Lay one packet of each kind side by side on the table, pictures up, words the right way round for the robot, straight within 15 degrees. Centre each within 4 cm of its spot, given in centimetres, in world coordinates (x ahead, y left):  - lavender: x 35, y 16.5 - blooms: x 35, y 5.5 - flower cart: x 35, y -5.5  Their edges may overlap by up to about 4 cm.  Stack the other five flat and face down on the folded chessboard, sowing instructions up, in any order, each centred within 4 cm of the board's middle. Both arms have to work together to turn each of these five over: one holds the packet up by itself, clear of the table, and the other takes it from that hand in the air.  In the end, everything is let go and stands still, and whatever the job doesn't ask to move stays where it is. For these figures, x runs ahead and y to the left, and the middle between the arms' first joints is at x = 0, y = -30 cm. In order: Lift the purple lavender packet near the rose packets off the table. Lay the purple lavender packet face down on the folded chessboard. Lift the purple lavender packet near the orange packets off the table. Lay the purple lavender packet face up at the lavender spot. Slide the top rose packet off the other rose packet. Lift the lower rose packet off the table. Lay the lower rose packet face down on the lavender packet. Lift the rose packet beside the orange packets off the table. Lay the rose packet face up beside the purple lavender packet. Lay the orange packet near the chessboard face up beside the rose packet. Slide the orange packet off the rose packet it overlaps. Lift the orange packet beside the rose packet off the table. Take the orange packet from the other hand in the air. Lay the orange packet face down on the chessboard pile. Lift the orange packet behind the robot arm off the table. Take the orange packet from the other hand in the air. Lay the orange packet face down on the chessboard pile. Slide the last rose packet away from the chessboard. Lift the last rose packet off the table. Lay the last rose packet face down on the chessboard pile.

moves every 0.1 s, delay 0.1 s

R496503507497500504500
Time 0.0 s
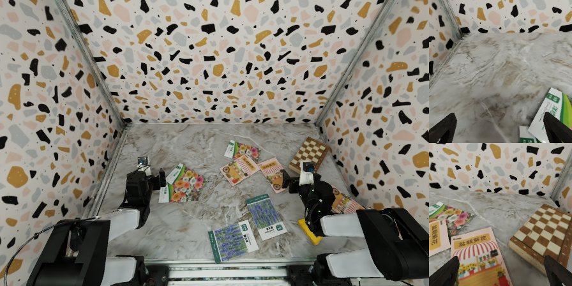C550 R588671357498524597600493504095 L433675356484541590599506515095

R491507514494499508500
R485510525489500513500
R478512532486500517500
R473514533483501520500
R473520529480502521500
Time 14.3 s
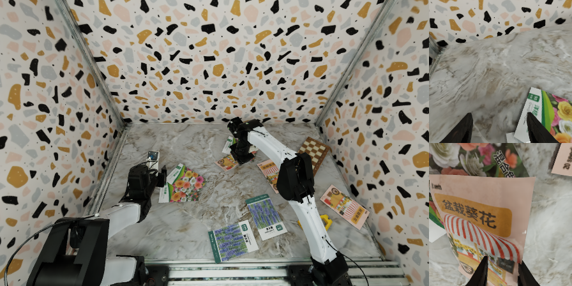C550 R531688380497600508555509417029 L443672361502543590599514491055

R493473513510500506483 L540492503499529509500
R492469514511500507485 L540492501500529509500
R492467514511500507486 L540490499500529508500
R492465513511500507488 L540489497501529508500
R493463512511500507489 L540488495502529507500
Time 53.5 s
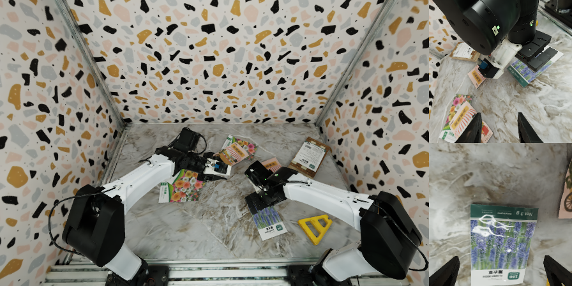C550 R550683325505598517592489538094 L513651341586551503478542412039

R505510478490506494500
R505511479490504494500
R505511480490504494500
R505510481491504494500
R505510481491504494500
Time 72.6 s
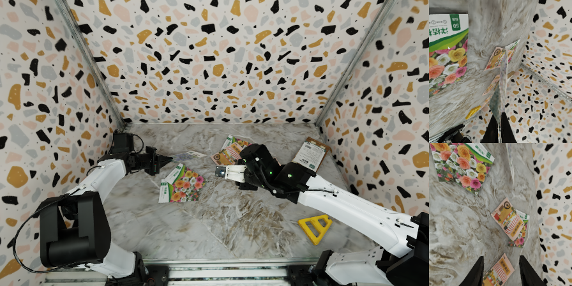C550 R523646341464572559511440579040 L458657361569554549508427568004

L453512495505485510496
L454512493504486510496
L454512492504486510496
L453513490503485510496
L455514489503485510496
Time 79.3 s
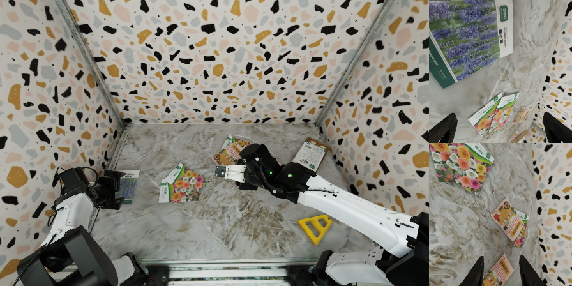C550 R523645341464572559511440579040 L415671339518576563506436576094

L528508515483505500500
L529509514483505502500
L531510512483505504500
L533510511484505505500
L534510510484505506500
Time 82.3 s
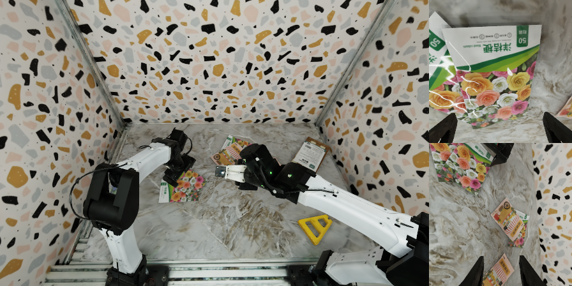C550 R523645341464572559511440579040 L470683356513598513554482582094

L496504495498498504500
L497504496498499503500
L497503497
L499502498
hold
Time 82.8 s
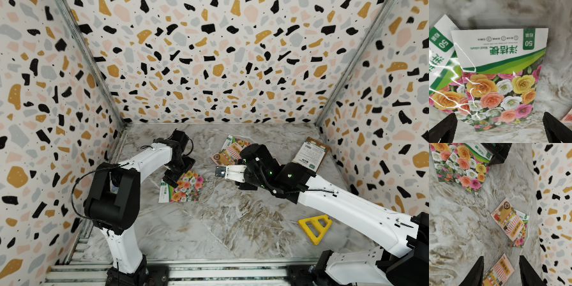C550 R523646341464572559511440579040 L469684355508599512554485583094

hold
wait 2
L499512497
L498523494500499499500
L498530494
L500529499
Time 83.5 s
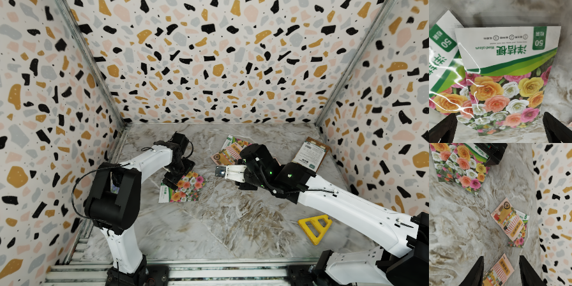C550 R523646341464572559511440579040 L468688352507599510554488583094

L502521506503499498500
L502515508504499498500
L502509507503500498500
L502505505
L501505505
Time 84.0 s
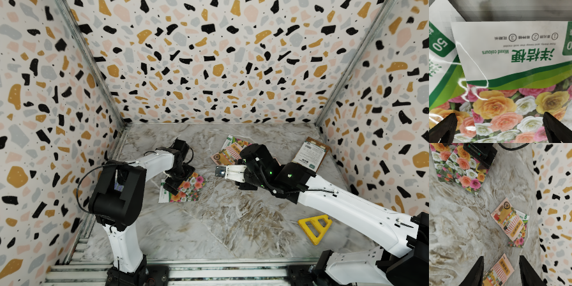C550 R523646341464572559511440579040 L468695351507599509553489584094

L501505505
L502505506
L503504507
L505504510
L507504513
L509504517
L510503519502500499500
L510503518503500499500
L510504517
L510504516502500499500
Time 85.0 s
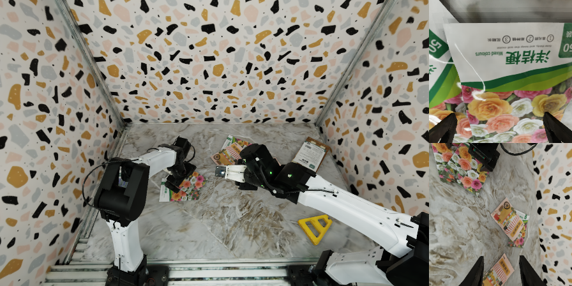C550 R523646341464572559511440579040 L469695353506600507553491584094

L510505515500500500500
L510505514499500501500
L508506510497500502500
L507506508496500502500
L506506507496500502500
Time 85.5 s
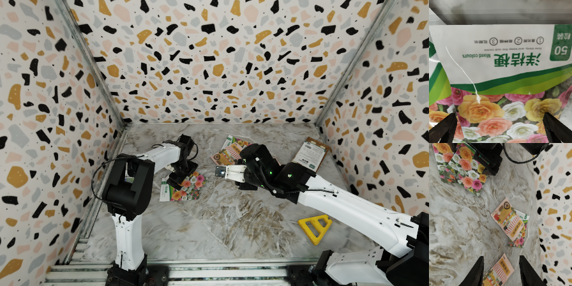C550 R523646341464572559511440579040 L470696356503600503553496585094

L505506506495500503500
L504506502494500503500
L502507498494500504500
L500507494495500503500
L499507493495500503500
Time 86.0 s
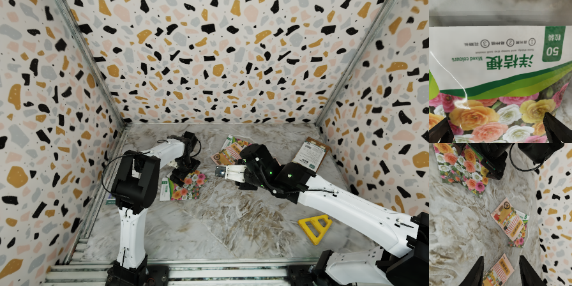C550 R523646341464572559511440579040 L472696360501600500553500585094

L499507494496500502500
L499506494496500502500
L499506494496500502500
L499506494496500502500
L499506494497500502500
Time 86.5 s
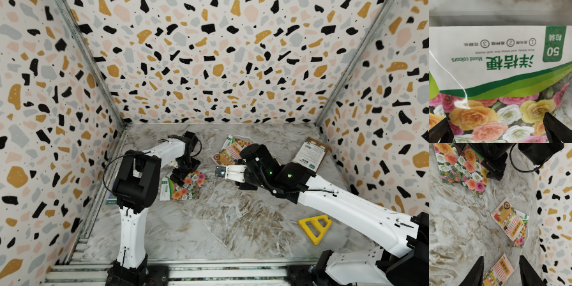C550 R523646341464572559511440579040 L472696360500600499553501585094

L499506494497500501500
L499506494497500501500
L499506494497500501500
L499506494497500501500
L499506494497500501500
L499506494497500501500
L501505498497500501491
L503503503497500501491
L503504503497500501482
L503505501498501500482
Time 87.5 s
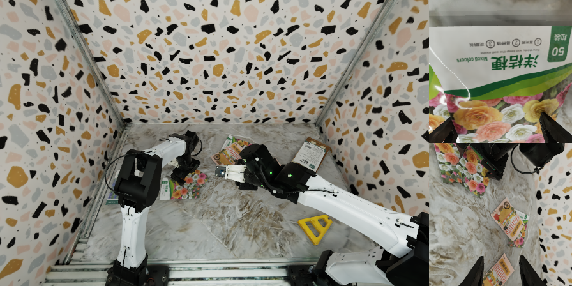C550 R523646341464572559511440579040 L473696360499600497553503585084

L501504499499500500482
L501504498498500500482
L500502497498500501482
L500501496497500501482
L500498496497500501482
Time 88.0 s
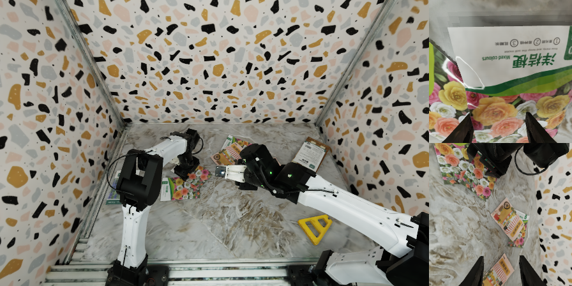C550 R523646341464572559511440579040 L474695363500600499553501585053

L499496495497501501482
L499488496498500501482
L499483497498500501482
L501476500499500500482
L502470503500500500485
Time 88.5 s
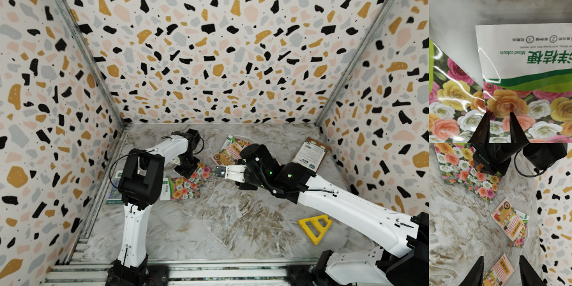C550 R523646341464572559511440579040 L474695362499600496553504584018

L502464504500500500488
L502461504500500500492
L502461502
L501462500
L501463498
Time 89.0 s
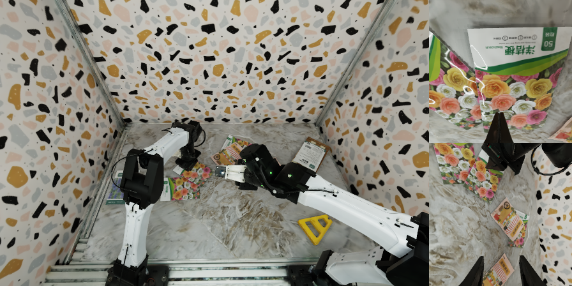C550 R523646341464572559511440579040 L476685366499600498554502584000

L500464497
L500464497
L500463497
R504497497500500503510 L509460493502501496500
R508495494500500506510 L518458489505502491500
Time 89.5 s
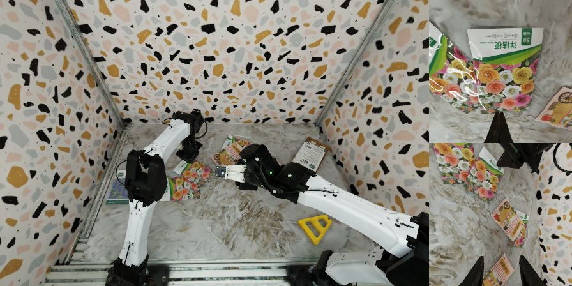C550 R523646341464572559511440579042 L478675369499600498554502584000

R509493492500500507505 L521460487506502490500
R510491493501501512500 L527450487510503486500
R510492495501502517500 L531443489514504482500
R509496496501502516500 L529446491514503483500
R507495497501501518500 L532448491513504481500
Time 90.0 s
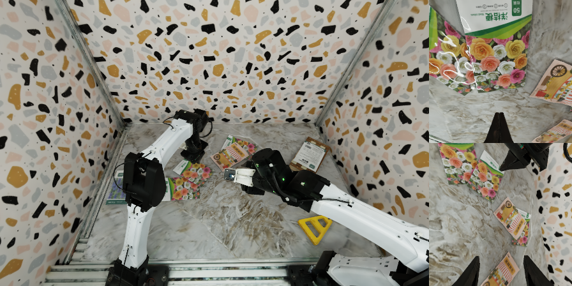C550 R528646337458569559517442579049 L486668364509600501557494582000

R504494498502500520500 L535451490513505480500
R503494498503499518500 L531457489511505481500
R501494498503499518500 L532458486510505481500
R498493499504498518500 L531458486510505481500
R500494499504498517500 L530460487510505482500
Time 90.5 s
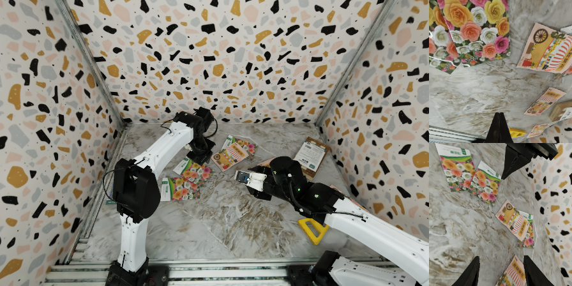C550 R533648335448560560528445579049 L497661359526596507560479577000

R499493500504498515500 L525462489509505484500
R497491500504498515500 L521464492508504485500
R497492500505498515500 L517467492507504486500
R498494499504498514500 L514469492507503488500
R499494500504498513500 L513469492507503489500
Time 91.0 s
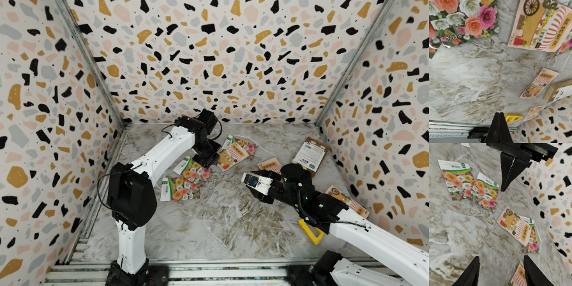C550 R535651334439551561535448578049 L505658355537593507560470574000

R498491501504498512500 L513468493507503489500
R497490501504498510500 L510468495507502490500
R495492502504498509500 L506469497507502491500
R494495503504498510500 L504469498507501492500
R495498503504499510500 L502469498507501493500
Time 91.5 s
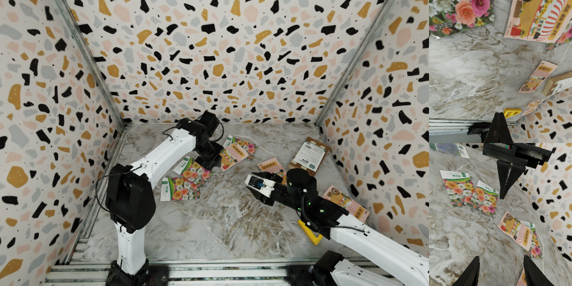C550 R535652334434543561538450577049 L508658353541591507561467572000

R496497503503499508500 L502469498506501493500
R496494503503499506500 L502469498506501494500
R496492504502500504500 L501473498506501494500
R497495503501500503500 L500480500505500496500
R498497502 L500489501503500498500
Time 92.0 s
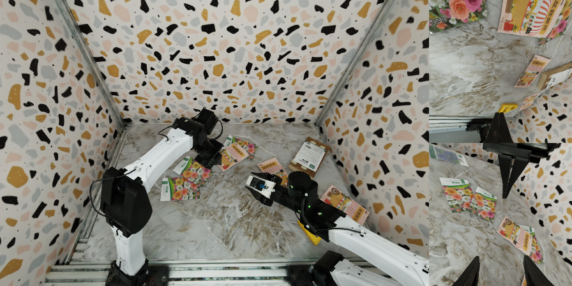C550 R534652334431538562541450576049 L509651352546588510559461570000

R498497502
R498498502 L500504501
R499498501 L500504501
L500503501
L500503501
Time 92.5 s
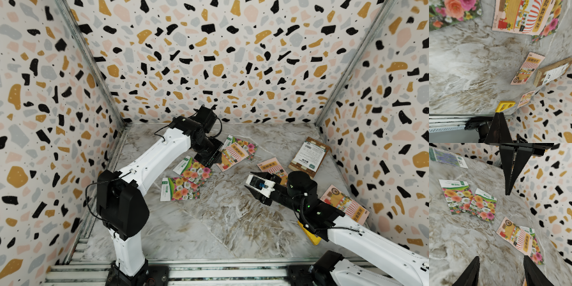C550 R534652334430537562542450576049 L509649352547587512559459569000

L500503501
L500503501
L500503501
L500503501
L500503501
L500503501
L499502501
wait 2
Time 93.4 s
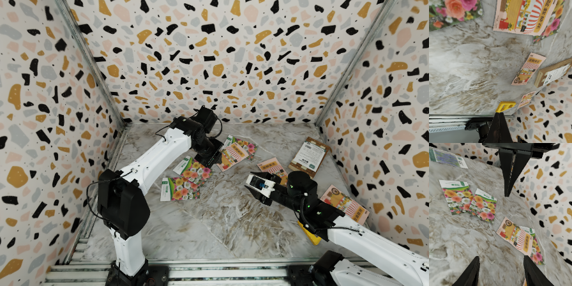C550 R534652334430536562542451576049 L509650352547588511559459570000

hold
L492508507500498503540
L485516514499497505540
L477524519499495508540
L469528524499494510540
L467526523500494511540
L467525521500495511529
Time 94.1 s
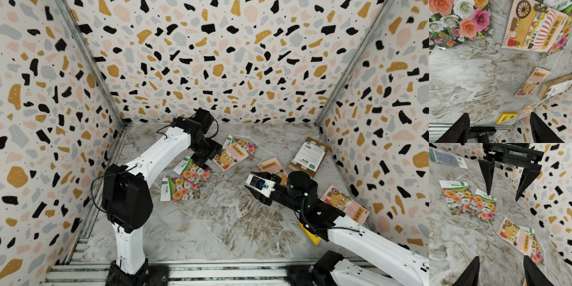C550 R534651334430536562542451576049 L503657358539591512557466574074

L466525519499496512513
L466524518499496512500
L463524517498496512500
L462525514498496512500
L462524512497497512500
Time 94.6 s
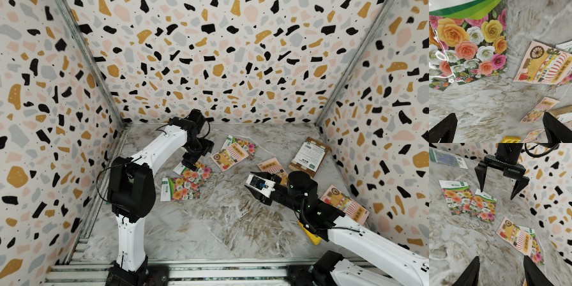C550 R534651334430536562542451576049 L490668366526596512555475579094

L463525509497497512500
L466525507497498511500
L471522505497498510500
L475520503497499508500
L480517501497499507500
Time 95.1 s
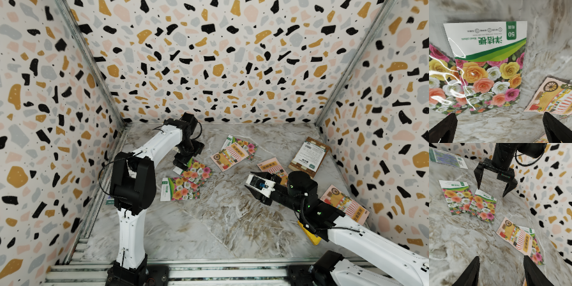C550 R534651334430536562542451576049 L479677370514599510554484583094

L484515500497500506500
L486514499498500505500
L488514498498500504500
L488513497498500503500
L488514497497500503500
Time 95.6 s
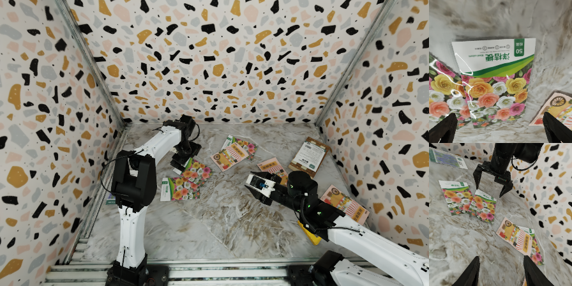C550 R534651334430536562542451576049 L475681371509599510553487584094

L489515496497500504500
L489515496497500504500
L491512495497501503500
L492509495497501503500
L493507495497501502500
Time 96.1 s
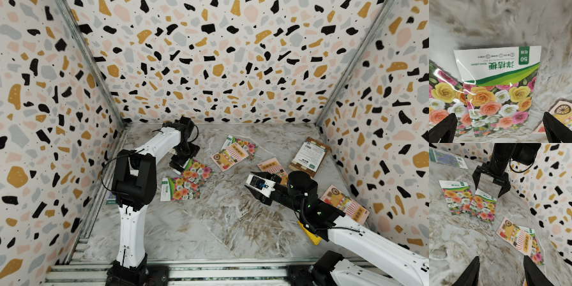C550 R534651334430536562542451576049 L473684372508599509553488584094

L494507495497500502500
L494507495497500502500
L494506495498500502500
L495505495
L496503496
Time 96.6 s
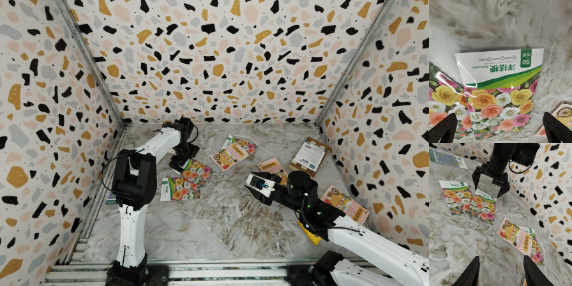C550 R534651334430536562542451576049 L472685372507599508553489584094

L498501498
hold
hold
hold
L500498501
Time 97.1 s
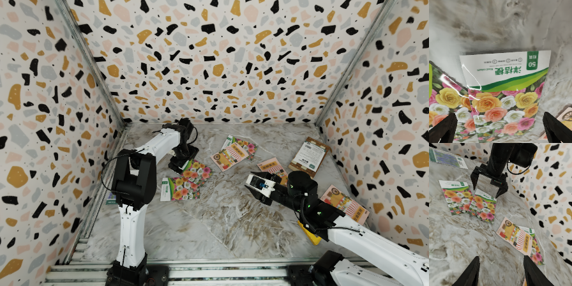C550 R534651334430536562542451576049 L471686371506600507553491584094

L501498501
L497507499
L494517498500499500500
L495523498
L498522502
L501518505
L502518505
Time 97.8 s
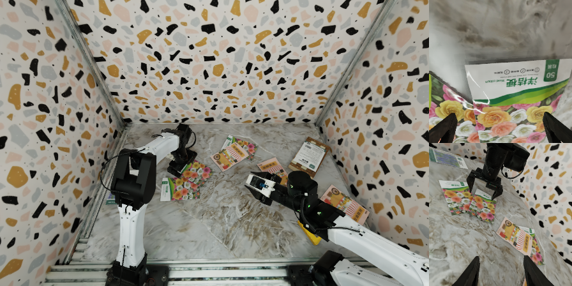C550 R534651334430536562542451576049 L469693369505600506552492585094

L502513503
L502509502
L501505501
L501505500
L501505500
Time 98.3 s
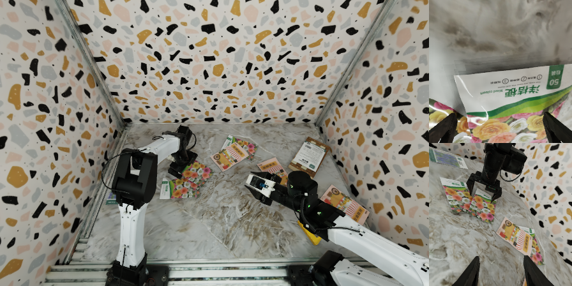C550 R534651334430536562542451576049 L469695370506600508552490585094

L502505501
L504504504
L506504507
L508504510
L508503510498500500500
L507503508
L507502506497500501500
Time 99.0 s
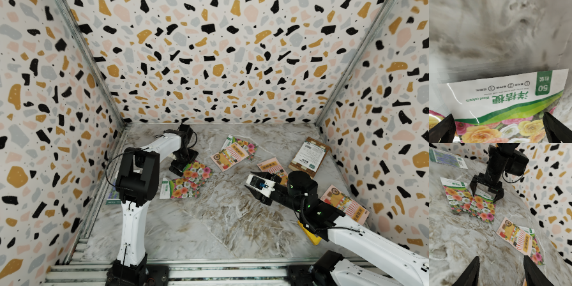C550 R534651334430536562542451576049 L470696374505600508552491585094

L507502504496500502500
L507502504496500502500
L506502501495500503500
L505502498495500503500
L505501497495500503500
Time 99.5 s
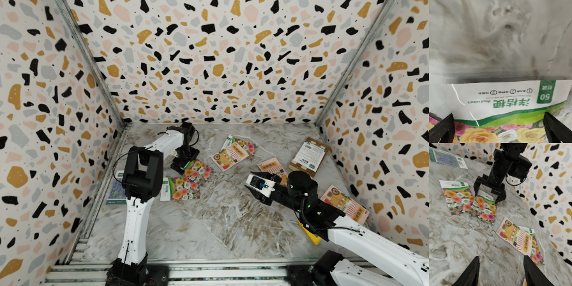C550 R534651334430536562542451576049 L471697376503600504553495585094

L505501497495499503500
L504502496494499503500
L504503494494499503500
L503503493494499503500
L503503492494499503500
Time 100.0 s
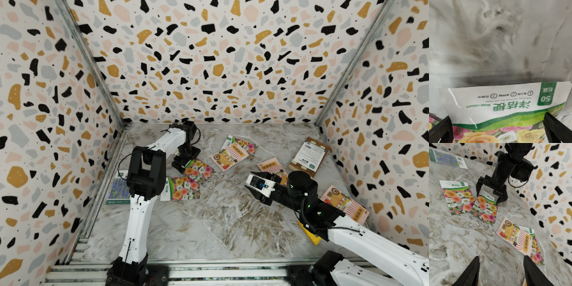C550 R534651334430536562542451576049 L471697378501600501553498585094

L503504492495499502500
L503504492495499502500
L503504492496499502500
L502504492496500501500
L502504492496500501500
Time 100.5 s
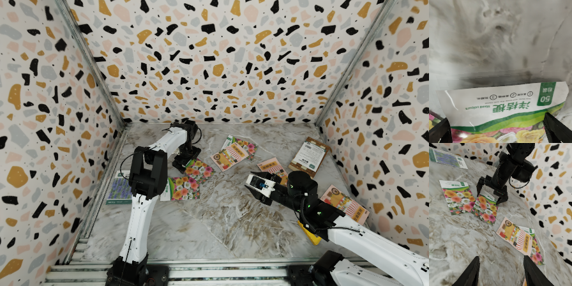C550 R534651334430536562542451576049 L472696378499600500553500585094

L501504492496500500500
L501504493496500500500
L501504493497501500500
L501504493497501500500
L500504494497501500500
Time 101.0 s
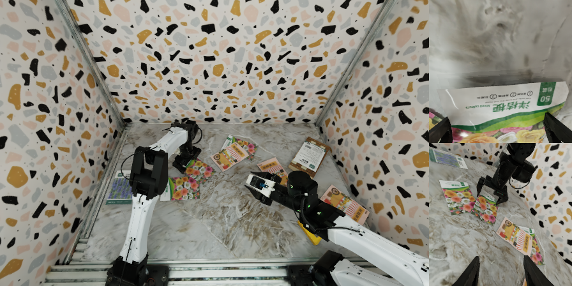C550 R534651334430536562542451576049 L472696377499600499552501585094

L500504494
L500504494
L500504494
L500504494
L500504495
L499504495
L499504495
L499504495
L500504495
L500504495
L499504495
L499505495499500499500
L499505495501500498500
L500505495
L500505495
L499504496
L499504496
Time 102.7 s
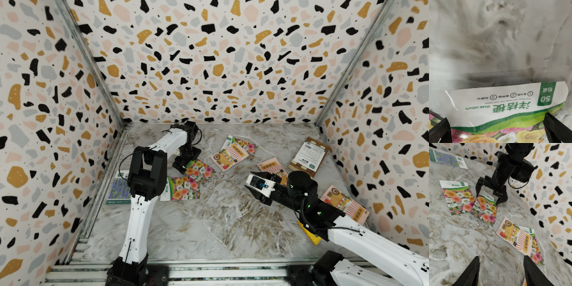C550 R534651334430536562542451576050 L472697377500600501552499585094

L499504496
L499504496
L499504496
L499504496
L499504496
L499504496
L499504496
L499504496
L499504496
L500504499499501499491
L502503503499501499491
L502503503499500499482
L501505505500500500482
L501506507501500500482
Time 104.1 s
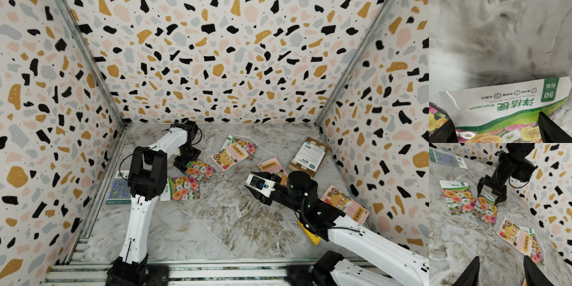C550 R534651334430536562542451576050 L473695376501600499553500585079

L500507509502499500482
L500507511503499500482
L500507513504499500482
L500506514505499500482
L500505514506499500482
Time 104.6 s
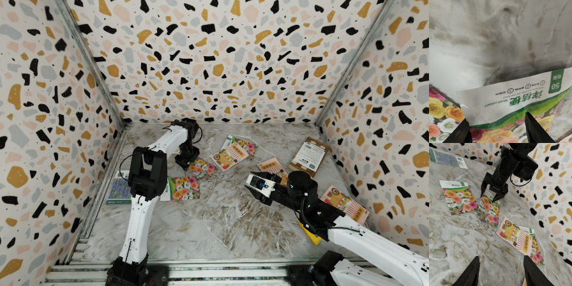C550 R534651334430536562542451576050 L473693375501600497553502585052

L500500516507499500482
L501498516507499499482
L501495518507500499482
L502490519508499499482
L503485520509499499482
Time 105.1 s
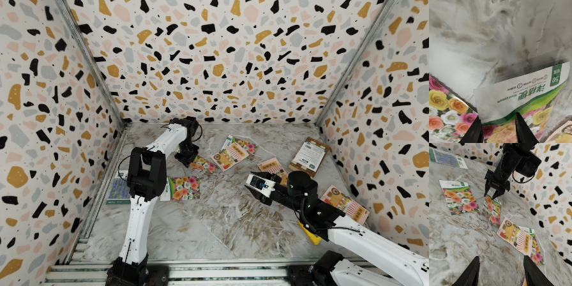C550 R534651334430536562542451576050 L474689375502600499553500585031

L503481521509499499482
L504476521510499499483
L504474521510499499485
L502475519509499500487
L501474517508499500489
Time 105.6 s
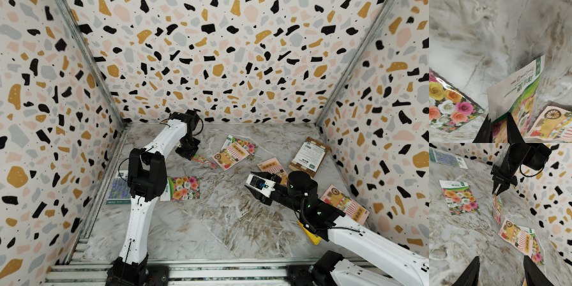C550 R534651334430536562542451576050 L476681379504600505554493584014

L499474514507498500490
L497472510506498501492
L505467505506501499494
L513463502506504497500
L521457504509507495500
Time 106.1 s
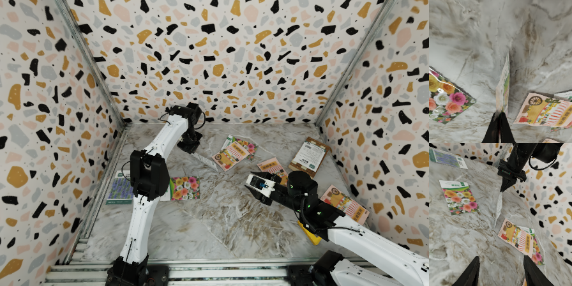C550 R534651334430536562542451576050 L479674382506599509555489583003

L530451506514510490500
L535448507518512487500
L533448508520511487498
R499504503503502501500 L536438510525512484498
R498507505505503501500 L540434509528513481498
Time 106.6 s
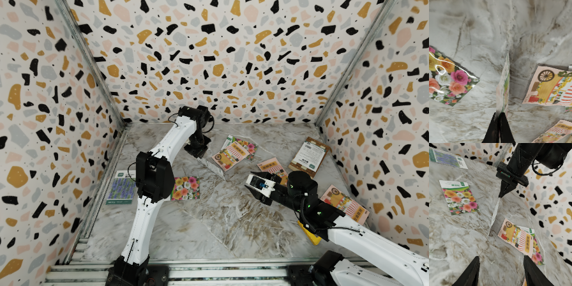C550 R534651334430536562542451576050 L488673374510600501564493576003

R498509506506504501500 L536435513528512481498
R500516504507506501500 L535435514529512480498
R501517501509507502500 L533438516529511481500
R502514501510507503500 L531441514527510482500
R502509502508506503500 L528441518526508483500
